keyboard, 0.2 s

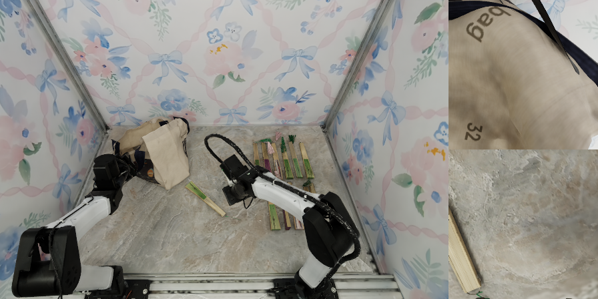R 41 801 426, -15 94 31, 90 -1 44, 50. L -374 710 544, -11 33 94, -47 -85 24, 7. Camera 889, 0 78 63, 100 0 0

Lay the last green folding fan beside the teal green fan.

R> a28 r2 w6 q5 L> x7
